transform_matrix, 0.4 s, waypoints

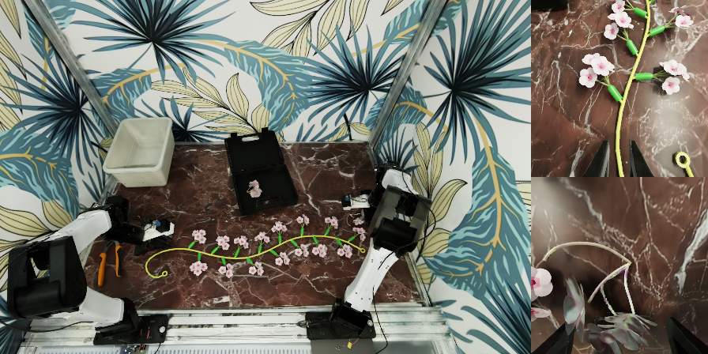R 361 -471 23, 1 4 -100, 100 -9 1, 82. L 240 236 66, 6 -66 -75, -99 -11 1, 19. Camera -99 -74 880, 60 -2 -80, -2 -100 1
right matrix: 0.090 0.996 0.014 0.361 0.995 -0.090 0.037 -0.471 0.038 0.011 -0.999 0.023; gripper: 0.082
left matrix: 0.083 -0.994 0.065 0.240 -0.741 -0.105 -0.663 0.236 0.667 0.007 -0.745 0.066; gripper: 0.019

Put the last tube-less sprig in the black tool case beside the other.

right matrix: 0.100 0.995 0.007 0.361 0.994 -0.101 0.048 -0.471 0.049 0.003 -0.999 0.016; gripper: 0.068
left matrix: 0.079 -0.995 0.064 0.240 -0.746 -0.101 -0.658 0.236 0.661 0.004 -0.750 0.066; gripper: 0.020
